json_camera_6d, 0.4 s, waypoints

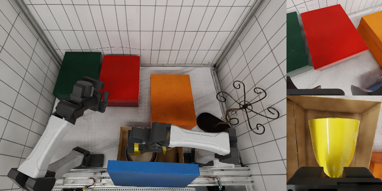R 63 241 752, -13 45 88, -3 -89 45, 6. L -219 41 804, 24 -22 95, 93 33 -16, 66. Camera 959, 1 -46 -89
{"right": {"position": [0.063, 0.241, 0.752], "rotation": [-0.991, -0.034, -0.133, -0.031, -0.891, 0.453], "gripper": 0.006}, "left": {"position": [-0.219, 0.041, 0.804], "rotation": [0.275, -0.920, -0.281, 0.932, 0.327, -0.159], "gripper": 0.066}}

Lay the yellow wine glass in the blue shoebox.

{"right": {"position": [0.055, 0.253, 0.764], "rotation": [-0.985, -0.073, -0.158, -0.010, -0.883, 0.468], "gripper": 0.000}, "left": {"position": [-0.220, 0.041, 0.804], "rotation": [0.270, -0.922, -0.278, 0.934, 0.321, -0.159], "gripper": 0.066}}
